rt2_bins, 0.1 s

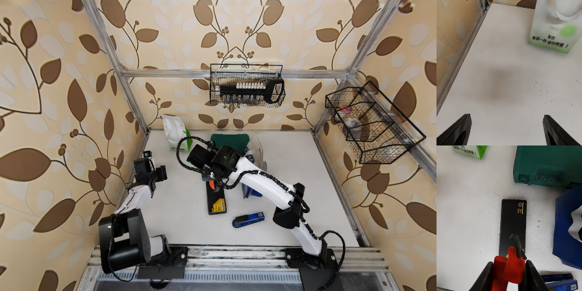R 274 98 244, 48 10 -87, 17 -99 -2, 34. L 353 394 121, 73 15 -67, 20 -98 0, 80. Camera -117 71 888, 64 1 -77, 1 -100 -1

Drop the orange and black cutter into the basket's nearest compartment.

0 128 118 146 128 114 126 255 128 128 128 128 128 128 38
